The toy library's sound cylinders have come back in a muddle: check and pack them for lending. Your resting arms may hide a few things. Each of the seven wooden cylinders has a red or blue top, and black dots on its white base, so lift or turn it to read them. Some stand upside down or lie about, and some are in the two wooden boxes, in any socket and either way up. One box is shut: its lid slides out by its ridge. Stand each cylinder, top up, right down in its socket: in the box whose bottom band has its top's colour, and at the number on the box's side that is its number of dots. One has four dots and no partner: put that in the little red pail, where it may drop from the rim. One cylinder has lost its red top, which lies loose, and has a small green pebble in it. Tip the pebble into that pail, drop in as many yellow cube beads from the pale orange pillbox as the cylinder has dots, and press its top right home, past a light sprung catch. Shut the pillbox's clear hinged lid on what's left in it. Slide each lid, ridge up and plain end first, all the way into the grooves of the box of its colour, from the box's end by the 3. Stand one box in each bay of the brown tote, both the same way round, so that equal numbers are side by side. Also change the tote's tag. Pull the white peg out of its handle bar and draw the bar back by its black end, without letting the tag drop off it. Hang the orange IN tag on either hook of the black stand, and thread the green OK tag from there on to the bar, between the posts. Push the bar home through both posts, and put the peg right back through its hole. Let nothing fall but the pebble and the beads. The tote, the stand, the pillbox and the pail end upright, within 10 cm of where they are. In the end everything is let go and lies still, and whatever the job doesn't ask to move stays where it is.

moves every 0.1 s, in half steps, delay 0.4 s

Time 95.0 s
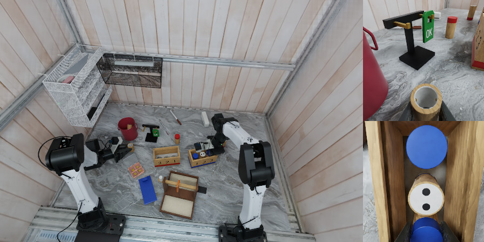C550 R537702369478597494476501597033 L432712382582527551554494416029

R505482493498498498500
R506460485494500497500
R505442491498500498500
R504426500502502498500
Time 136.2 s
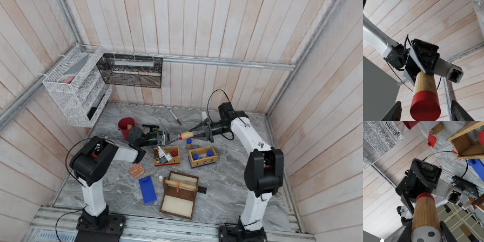C550 R512660364404527495525578442029 L504654366598484507510586550056

L500500498500502500464
L500500498500502500464
L500500498500500500482
L500500498500500500492
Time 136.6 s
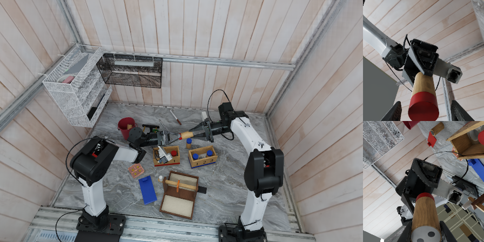C550 R512660364404527495525578442029 L504654366598484508510586550056

L500500498500500500492
L500500500500500500492
hold
hold
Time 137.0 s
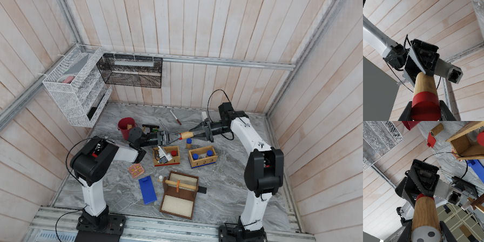C550 R512660364404528496525578442029 L504654366598484507510586550030

hold
hold
R500498500500500500520
R500498500500500500520
R500498500500500500514
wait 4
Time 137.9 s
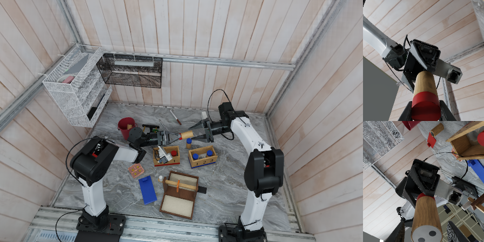C550 R512660364404528496525578443047 L504654366598484507510586550030

hold
R529492491498498500500
R558484483496496500500
R580480495498498500500 L482504500
R585488504494500503500 L464510500
R552502496490498503500 L461514496470494505490
R521510486488494503500 L463520496441486511490
R500510480490494503500 L477516493419482513490
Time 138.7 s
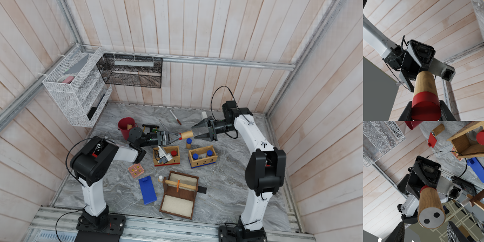C550 R519655365404529498525580445047 L504654366598484507510586550030

R492510485492494503500 L482508498409474514490
R491510491492496503500 L483520506401468517490
R491510493492496503500 L484542504394466522490
R493510495490498501500 L482554504390462527490
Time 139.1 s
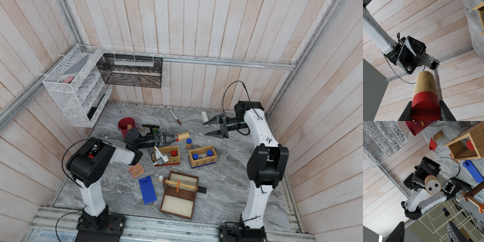C550 R527654366404529499525580445047 L499658367598490515504595532029

R496508496490498501500 L480558502391460529490
R497502494492500501500 L478550504393458532490
R499498494492500501500 L478542502399456534490
R499496492494500501500 L475542497402452537490
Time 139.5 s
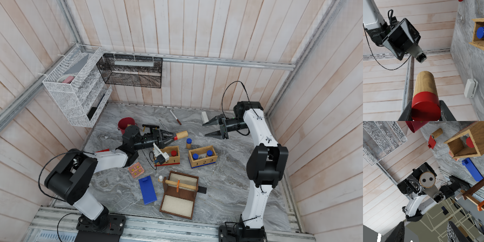C550 R527655365404528497525580445047 L497660369595509530495599487029

R499496492494500501500 L470546487402450541490
R499496492494500501500 L466548484407448547490
R499496492494500501500 L464550484409448551490
R499496492494500501500 L462562480410446559490
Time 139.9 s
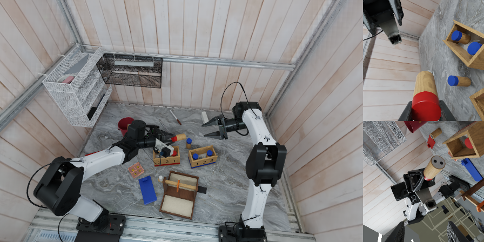C550 R527656366404528496525579445047 L495668372584540537489580441029

R501496492494500501500 L457568473413446566490
R501498492494500501500 L452562467420446574490
R501498492494500501500 L448554466426446577490
R501498492492500499500 L443550462435446584490
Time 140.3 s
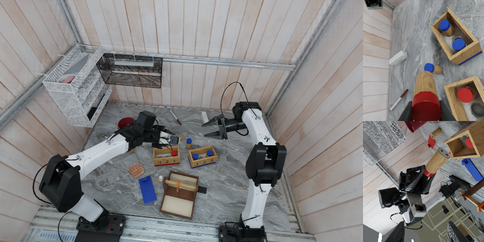C550 R526656366404528496525580445047 L492673373563570533493547412029

R501498492492500499500 L437546459440448589490
R501498492492500499500 L440534454456462569490
R501498492492500499500 L440520452469476546490
R501498492492500499500 L444506454479488529490
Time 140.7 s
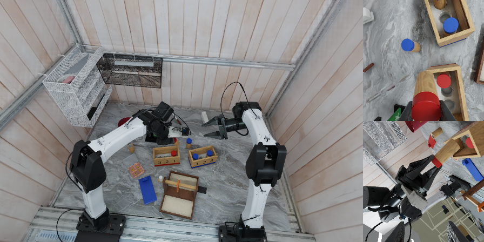C550 R526656366404528496525580445047 L489680373528594517507516402029

R501498492492500499500 L462494468488494515490
R501498492492500499500 L478492480493496507490
R501500492492500499500 L484492486494498505490
R501500490492500499500 L491492489
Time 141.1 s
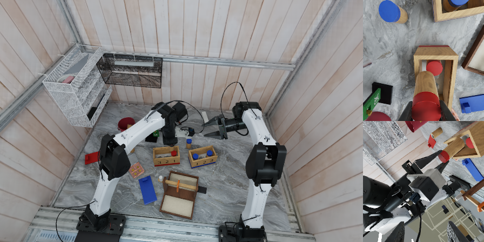C550 R526655366404528496525580445047 L483685369501600504519504402029

R501502490490500499500 L495492493
R501500490492500499500 L498492496
R501500490492500499500 L502492500
R499502490490500499500 L502492502
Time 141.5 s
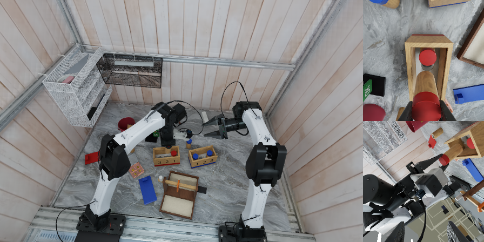C550 R526655366404528497525580446047 L481685366497600501520502402029

R499500490490500499500 L502492502
R501500490492500499500 L502494502
R499500490492500499500 L502494502
R499500490492500499500 L502494502
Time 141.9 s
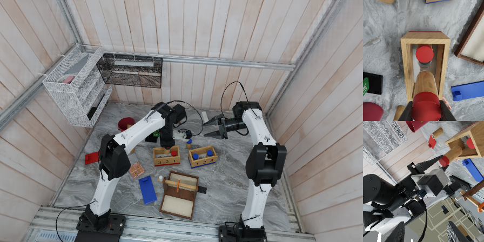C550 R526655366404528497525580446047 L480685366496600500520501402029

R501502492492500499500 L502494502
R499500490492500501500 L502496500
R501500492492500501500
R501500492492500501500
R501498492494500501500
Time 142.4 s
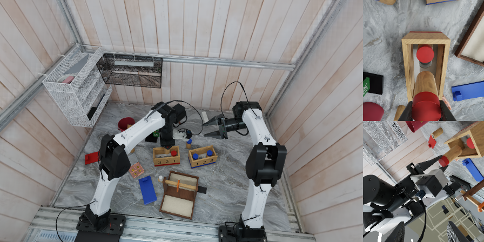C550 R526655366404528497525580445047 L480684366496600501520501402029

R499498492494500501500
R499498492494500501500
R501498492494500501500
R499498492
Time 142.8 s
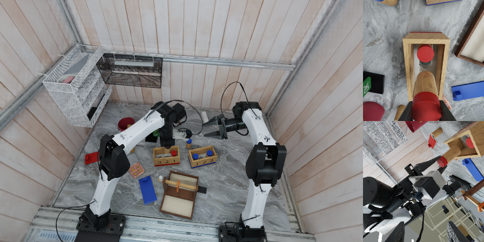C550 R526655366404528496525580445047 L480684366497600501520502402029

R499498492494500501500
R499496494
R499494494
R499494494
R499494494 L500514504500506498490
R499494494 L503526508502512498490
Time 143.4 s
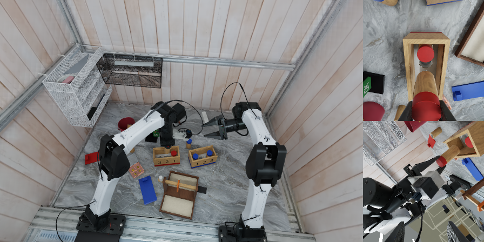C550 R526656366404528496525579444047 L480684366497600501520502402029

R499494494 L499544506500520500490
R499494494 L497554506498528500490
R499496494 L492560503496530500490
R499496494 L490562501494530501490
R499496494 L490554501496532500490
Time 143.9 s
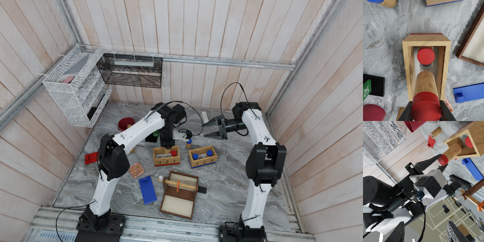C550 R526656366404528496525579444047 L481687366497600501516502401030

R501496494 L494546505498534498490
R499496494 L499528506500526496490
R499496494 L499516506500516496490
R499496494 L498506504500508498490
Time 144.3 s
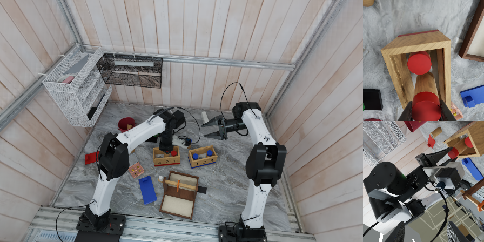C550 R526656366404528496525579444047 L479697366495600498502498400030

R499496494 L496504500
R499496494 L494504499
R501496494 L494504497
R499496494 L494504497
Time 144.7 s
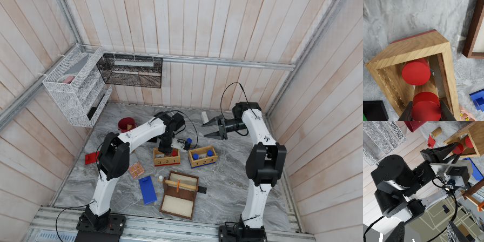C550 R526656366404528496525579444047 L480700367496600499492499400029

R499496494 L494504499
R501496494
R501496494
R499496494
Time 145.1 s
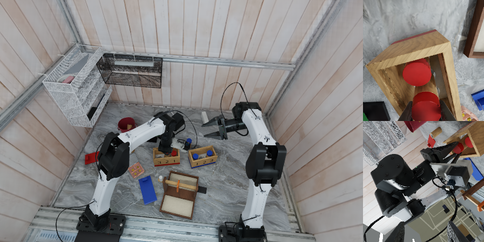C550 R526656366404528496525579444047 L480700367496600499491498400029

R499496494
R501498494
R501498494
R499498492494500499500
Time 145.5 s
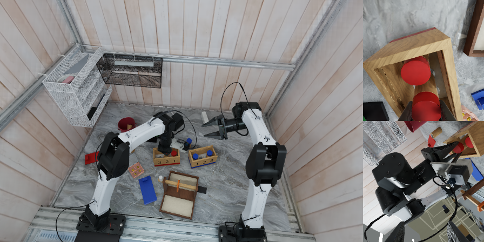C550 R526656366404528496525579444047 L479701367496600498491498400029

R499498492494500499500
R499498492494500499500
R499498492494500499500
R499500494494500501500
R499500494494500501500
R499500494494500501500
R499500494494500501500
R499500494494500499500
R501500494494500501500
R499500494
R501500494 L502502498
R499500494 L502506498
R499500494 L502510500
R499500494 L502514500
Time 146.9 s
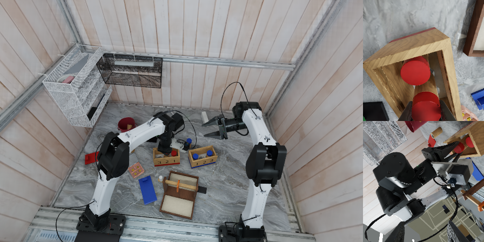C550 R526655366404528496525579444047 L479701367496600498491498400029

R499500494 L504510502
R501500494 L504508502
R499500494 L508506501504458500490
R501500494 L510506501510418501490
R501500494 L510506501512392501490
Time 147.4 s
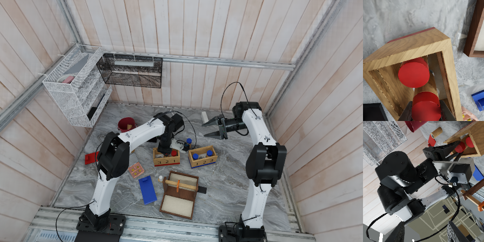C550 R526655366404528496525579444047 L479702367496600498491498400029

R499500494494500499500 L508506503514384502490
R499500494494500499500 L507504505506464503490
R499500494494500499500 L504504504498542502490
R499500494494500499500 L498508504496568496490
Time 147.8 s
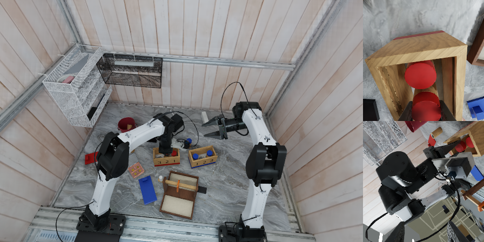C550 R526655366404528496525580445047 L479702366497600500518500402029

R499500494494500499500 L496512502497564490490
R499500494494500499500 L496512502497542490490
R499500494494500499500 L498508502499524492490
R501500494494500501500 L502500502500514496490
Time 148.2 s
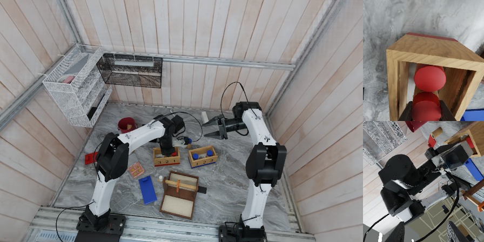C550 R526655366404528496525580445047 L479702365497600501523502403029

R501500494494500501500 L504500502502508498490
R499500494494500501500 L504500502
R499500494494500501500
R499500494
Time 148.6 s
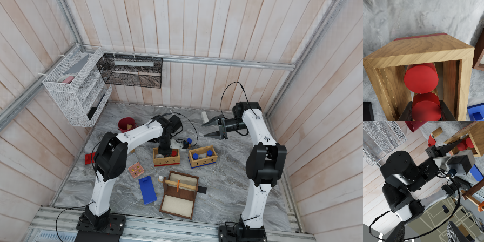C550 R526655366404528496525579444047 L479704366501600499507499400029

R501500494
R501500494
R499500494494500501500
R499500494494500501500
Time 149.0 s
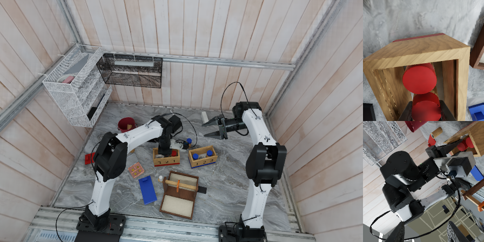C550 R526655366404528496525579444047 L479704366501600500505500400029

R499500494
R499498494
R499498494
R499498494
R501498494
R501498494
